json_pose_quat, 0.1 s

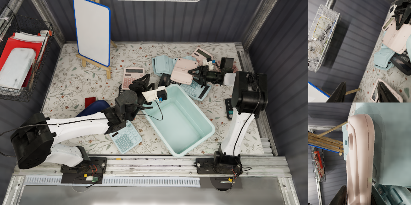R 460 -206 72, 35 90 -28, -7 -27 -96, 31. L 306 7 231, 90 -43 -11, -29 -37 -88, 45. Camera -126 -18 870, 46 1 -89, 1 -100 0
{"right": {"position": [0.460, -0.206, 0.072], "rotation": [0.588, -0.788, 0.135, -0.120], "gripper": 0.031}, "left": {"position": [0.306, 0.007, 0.231], "rotation": [0.212, -0.537, 0.518, -0.631], "gripper": 0.045}}

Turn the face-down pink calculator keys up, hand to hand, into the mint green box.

{"right": {"position": [0.465, -0.208, 0.105], "rotation": [0.583, -0.790, 0.119, -0.148], "gripper": 0.000}, "left": {"position": [0.309, 0.005, 0.238], "rotation": [0.214, -0.531, 0.518, -0.635], "gripper": 0.044}}
